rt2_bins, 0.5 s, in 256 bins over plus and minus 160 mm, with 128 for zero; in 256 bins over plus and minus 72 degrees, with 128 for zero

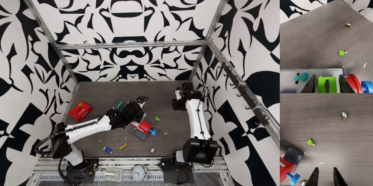R 302 -315 216, 33 9 -94, -1 -99 -10, 23. L 275 -79 209, 63 -43 -64, -57 -82 -1, 37. Camera -133 -87 921, 62 1 -78, 0 -100 -2

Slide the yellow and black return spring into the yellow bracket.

0 111 173 179 117 118 163 192 140 143 171 131 130 128 148
